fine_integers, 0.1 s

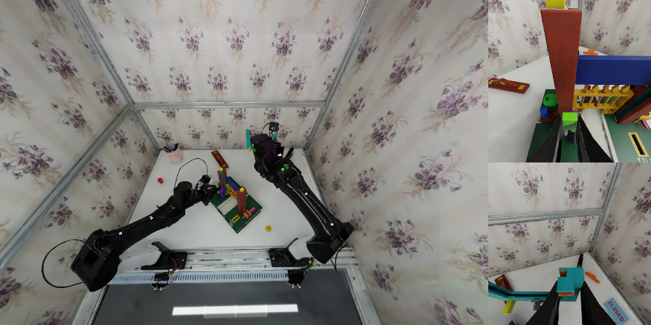R 365 -206 432, 91 -35 -25, -35 -94 3, 22. L 295 67 179, 61 -71 -35, -76 -65 2, 16. Camera -128 -71 883, 65 -1 -76, -2 -100 0
36470,-20612,43241,22730,-3772,17557,2152,29533,6732,17941,20412,-9233,14124,1593

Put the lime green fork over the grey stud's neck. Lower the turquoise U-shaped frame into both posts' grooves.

36352,-21085,45181,22067,-5188,18604,0,30574,6608,18206,19733,-8948,14826,0
